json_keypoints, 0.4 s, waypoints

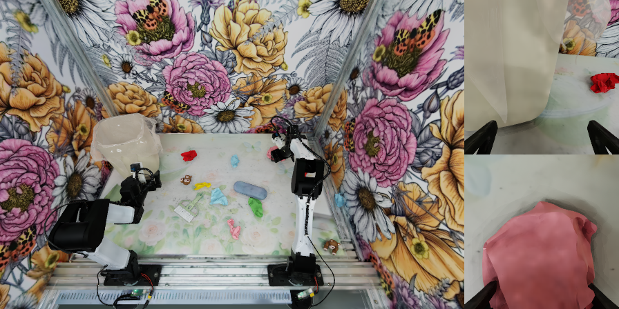R 570 -327 14, 37 18 -91, 45 -89 0, 79. L 398 327 103, 96 8 -26, 9 -100 4, 94. Camera -130 -72 878, 64 0 -77, 0 -100 0
{"right": {"points": [525.7, -348.4, 123.8, 548.0, -282.6, 14.2, 592.1, -371.0, 14.6]}, "left": {"points": [283.0, 317.9, 134.8, 403.5, 270.6, 105.3, 393.2, 383.8, 101.0]}}

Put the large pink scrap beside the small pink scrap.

{"right": {"points": [527.5, -348.4, 124.2, 559.8, -300.6, 15.2, 585.5, -351.9, 15.4]}, "left": {"points": [283.0, 317.9, 135.0, 403.5, 270.6, 105.5, 393.3, 383.8, 101.2]}}
